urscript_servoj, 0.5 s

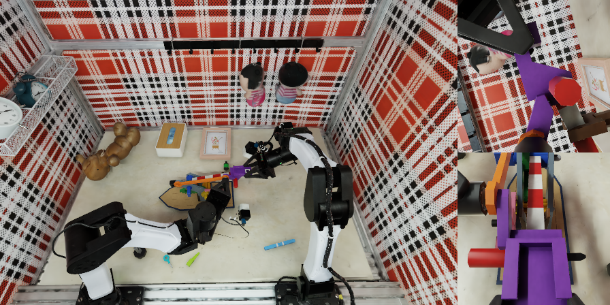R joints 6 113 93 -67 -56 -87, 372 -132 171, -4 83 -56, 100 5 0, 40. L joints -63 103 44 53 -44 100, 308 -50 181, 94 -33 -10, 0 27 -96, 24. Camera -133 -64 879, 64 0 -77, -1 -100 -1
servoj([0.0964, 1.9803, 1.6235, -1.1707, -0.9786, -1.5217]) # right
rq_move(147) # right
servoj([-1.1043, 1.8048, 0.7651, 0.9178, -0.7701, 1.7515]) # left
rq_move(191) # left

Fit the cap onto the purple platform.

servoj([0.0948, 1.9868, 1.6329, -1.1836, -0.9786, -1.5293]) # right
rq_move(255) # right
servoj([-1.0755, 1.8202, 0.7857, 0.9221, -0.7433, 1.7565]) # left
rq_move(255) # left
